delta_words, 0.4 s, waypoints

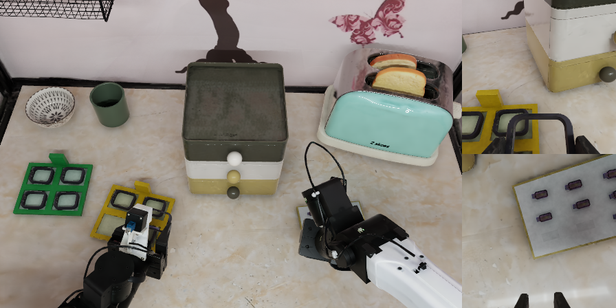R 182 780 299, -2 92 38, 98 10 -17, 21. L -135 768 323, 27 32 91, 96 2 -29, 49. Camera 867, 1 84 54, 100 -2 0

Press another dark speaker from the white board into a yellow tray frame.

R right 36 up 6 away 24 tipaway 15 ccw 5 tipright 3 open 7 L left 52 down 26 away 2 tipnear 10 tipleft 4 close 15
